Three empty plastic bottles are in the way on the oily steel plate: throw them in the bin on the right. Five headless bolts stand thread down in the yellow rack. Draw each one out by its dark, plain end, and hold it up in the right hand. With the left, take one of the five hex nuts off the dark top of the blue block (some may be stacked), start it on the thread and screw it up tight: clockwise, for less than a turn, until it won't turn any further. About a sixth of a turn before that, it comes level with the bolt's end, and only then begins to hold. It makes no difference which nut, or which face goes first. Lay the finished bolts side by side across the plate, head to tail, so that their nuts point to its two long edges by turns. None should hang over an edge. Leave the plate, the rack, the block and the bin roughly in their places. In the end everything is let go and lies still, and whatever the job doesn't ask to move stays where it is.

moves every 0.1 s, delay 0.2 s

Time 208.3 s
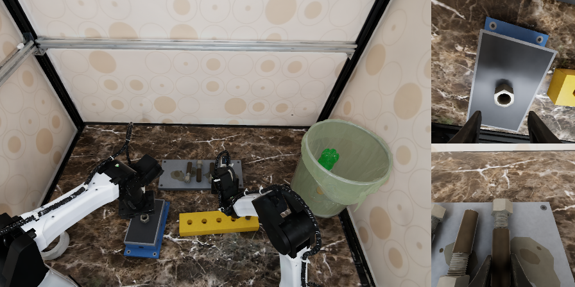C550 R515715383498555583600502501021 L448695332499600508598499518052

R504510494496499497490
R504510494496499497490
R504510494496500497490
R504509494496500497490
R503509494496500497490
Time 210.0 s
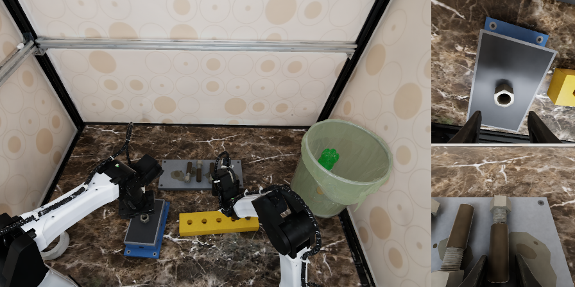C550 R516717381500556583600500500033 L448695332499600508598499518052

R497456500500494496500
R497445500501489492500
R497450498500485488500
R497461496498482485500
R497474493495480483500
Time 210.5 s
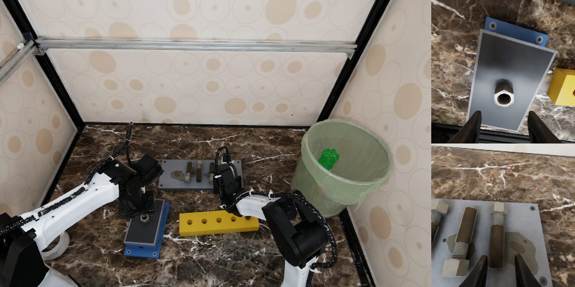C550 R517708379500559581600493505033 L448695332499600508598499518052

R499479492494479481500
R499477493495479482500
R498473494496479482500
R498472494496479483500
R498473493496479483500
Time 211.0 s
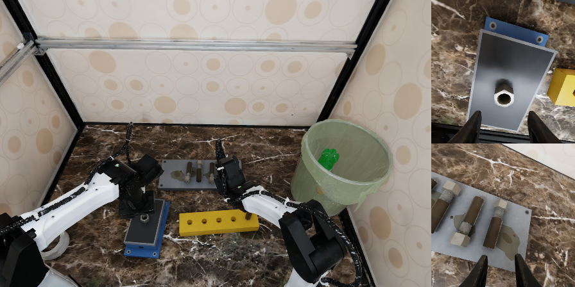C550 R519701374498567575592472528033 L448695332499600508598499518052

R500474492496479483500
R501475491496479483500
R501476490496479483500
R501477489496479483500
R502478489495479483500
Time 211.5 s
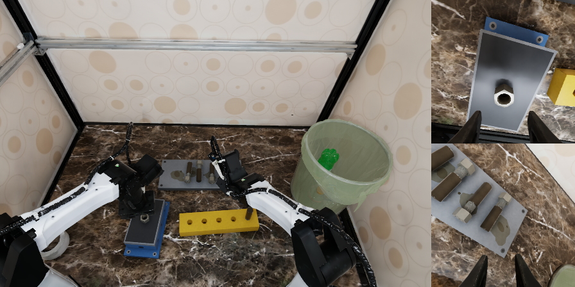C550 R521695369498574568573455551033 L448695332499600508598499518052

R502479488495479483500
R502480487495479483500
R502481485495479482500
R503482485495480482500
R503482484495480482500
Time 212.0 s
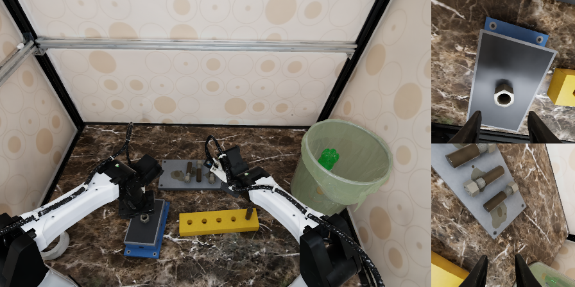C550 R524690364502580560547446570033 L448695332499600508598499518052

R504484484496480482500
R505485484496480482500
R506487484496480481500
R505488484496480481500
R505490485496480481500
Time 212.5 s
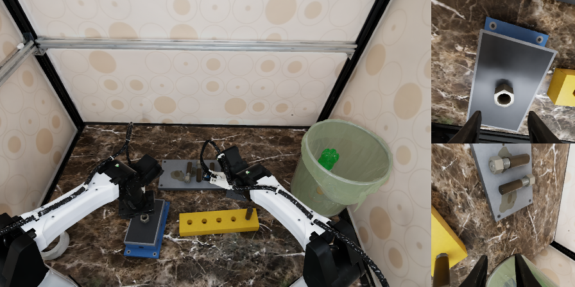C550 R527688357508585553516447583033 L448695332499600508598499518052

R506492485496480481500
R506494486496480481500
R507496486496481481500
R508499485495481480500
R509503483494481479500
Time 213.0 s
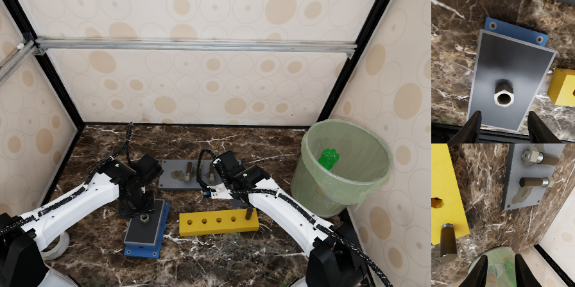C550 R529687350516586549483453587033 L448695332499600508598499518052

R510507482493481478500
R511509481493481478500
R512510482493481478500
R512509482493481478500
R511509484493482479500
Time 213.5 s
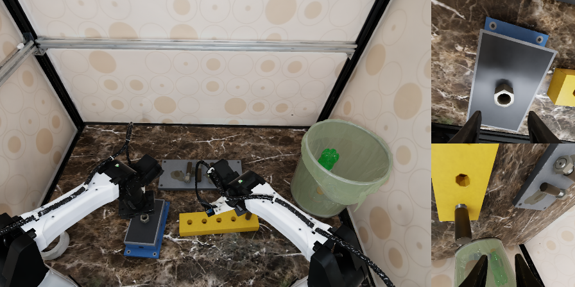C550 R531689344525585547454468582033 L448695332499600508598499518052

R510508486494484481500
R509507488495486483500
R508504492496491488500
R507503493497492489500
R507503493497492490500
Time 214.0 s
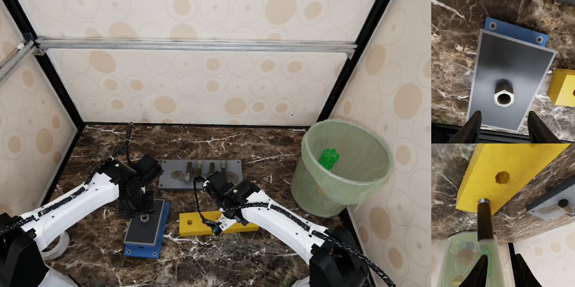C550 R533692339532582547434484574033 L448695332499600508598499518052

R507505491496491489500
R507505491496491489500
R506504492497492490500
R505503494497495492500
R504501497498497494500
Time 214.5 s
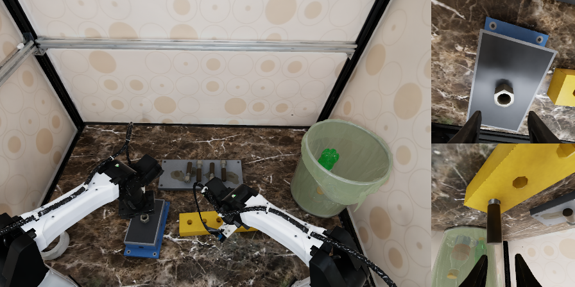C550 R534693337536580548426493567033 L448695332499600508598499518052

R503500498499498496500
R503500498499498496500
R503501498498499497500
R503501498498499497500
R503501498498499497500
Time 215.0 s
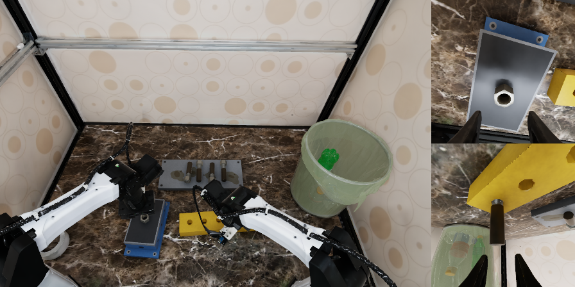C550 R535694336537579548423497564033 L448695332499600508598499518052

R502501498
R501501499
hold
hold
hold
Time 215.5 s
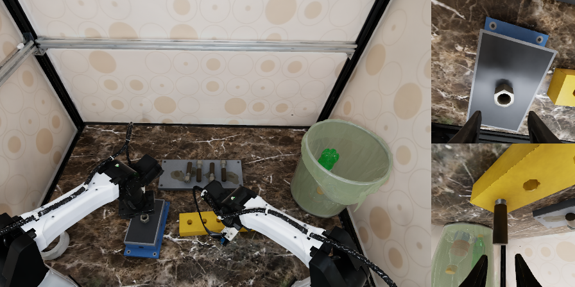C550 R535694336538579548423499564033 L448695332499600508598499518052

hold
R500508502 L501510500500500500491
R502514504 L501518500500499500491
R502514504 L500520500500499500495
R503515504 L499524499
R502514506 L499522500
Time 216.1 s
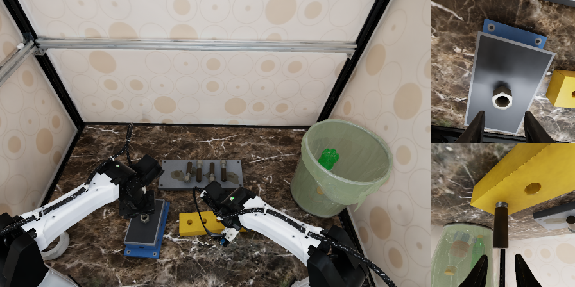C550 R535696336539579547422501563033 L448697332500600509598499518044

R502514506 L500522499
R502513506 L499519499
R501512505 L499514499
R502511505 L499510499
R503512505 L499508498
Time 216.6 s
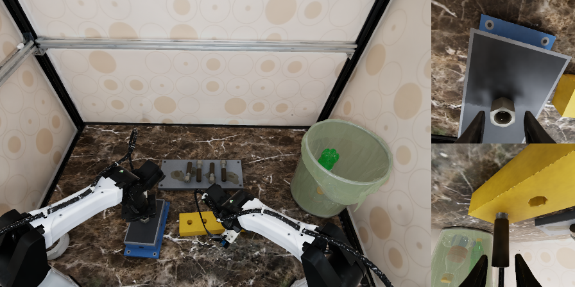C550 R536700337539579547422501562033 L448703332500600508598499518044

R503512505 L498508497
R502511504 L497508496
R501508503 L497508495
R501505503 L498507496
R502504502 L499504498
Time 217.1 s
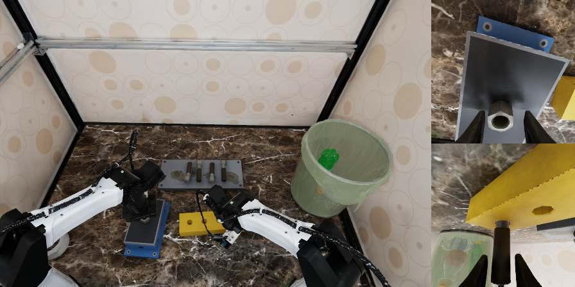C550 R537703337539579547422502562033 L448703332500600509598498518044

R502504502
R502504501
R502503501
R501502500
hold
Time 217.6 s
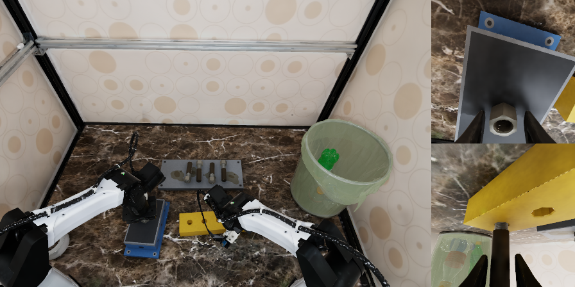C550 R537704338539579548422501563033 L448705332499600508598499519044

hold
hold
hold
R499501500500500500482 L500500500500500500476
R499501500500500501482 L500500500500500500476
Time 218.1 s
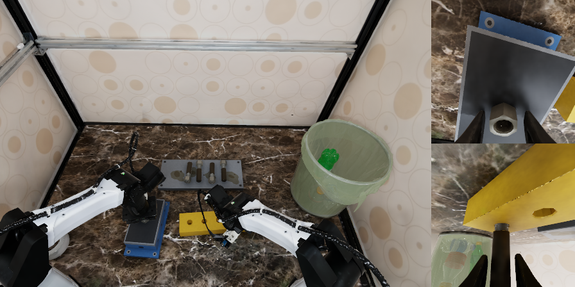C550 R537704338539579548422501563033 L448705332499600508598499519044

R499501500500500500490 L500500500500500500487
R500501499500500500495 L500500500500500500495
R500501499500500500495 L500500500500500500495
R500501499500500500495 L500500500500500500494
R500501499500500500505 L500500500500500500504
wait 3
R501493505504501500500 L500492500
R502485511509502499500 L500484500
R501483510509502499500 L503477502501498495500
R501482510508501499500 L506471506502496490500
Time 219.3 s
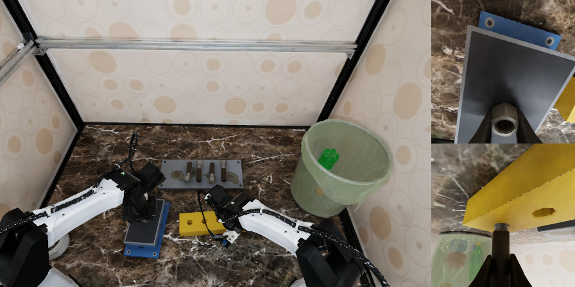C550 R537704338539579548422501563020 L448705332499600508598499519026

R501478510508501499500 L509472508503494485500
R502474510508502499500 L510472509504493482500
R502469510508501499500 L512474509505493481500
R501463511509501500500 L515476511506494480500
R501456511509501500500 L516478512506494479500
